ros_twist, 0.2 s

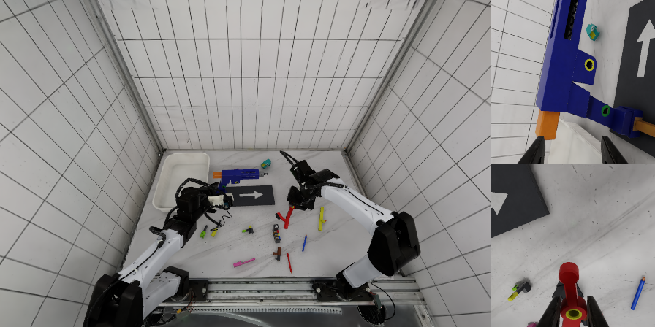R 290 -142 141, 15 18 -97, -32 -92 -22, 21. L 331 177 196, 84 -42 -36, -47 -20 -86, 42. Camera -120 61 893, 65 0 -76, 0 -100 0

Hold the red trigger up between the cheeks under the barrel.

right_twist: {linear: {x: -0.017, y: 0.106, z: 0.074}, angular: {x: 0.18, y: -0.29, z: 0.51}}
right_gripper: {position: 0.000}
left_twist: {linear: {x: -0.041, y: -0.032, z: 0.020}, angular: {x: -0.20, y: 0.58, z: 0.15}}
left_gripper: {position: 0.042}
